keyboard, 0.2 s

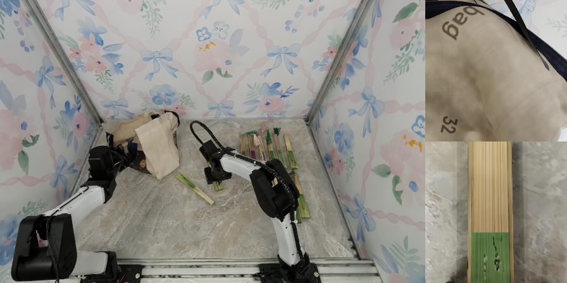R 19 874 498, -5 97 25, 96 -2 29, 56. L -374 710 544, -11 33 94, -47 -85 24, 7. Camera 889, 0 78 63, 100 0 0

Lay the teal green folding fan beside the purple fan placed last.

R> f7 L> x7
